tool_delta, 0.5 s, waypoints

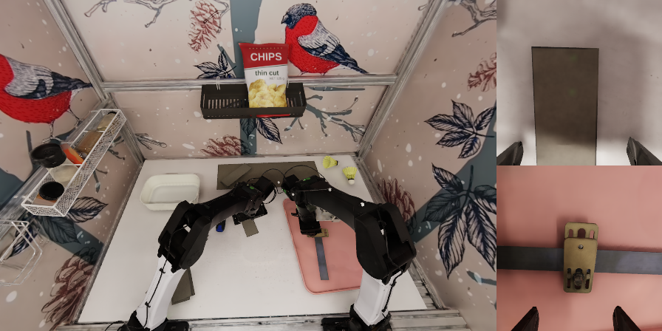R 229 746 377, 31 95 2, -2 3 -100, 57. L -8 790 452, -8 95 30, 94 -3 34, 80. Camera 811, -1 73 68, 100 1 0

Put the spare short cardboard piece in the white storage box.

R501501500500500499501 L497492508505499501501
